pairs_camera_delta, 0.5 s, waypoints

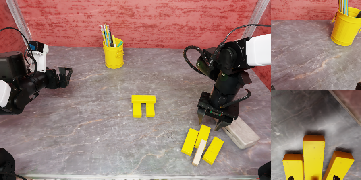R 226 103 533, -4 78 63, 89 31 -33, 41. L -278 -70 622, 22 -41 89, 98 7 -21, 90. Camera 495, 2 -73 -68

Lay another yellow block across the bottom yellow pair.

R: position x=+4 y=+29 z=+38 rotation rx=+3.5 ry=+2.6 rz=+1.6 grip=+1 | L: rotation rx=+0.1 ry=+0.0 rz=+0.0
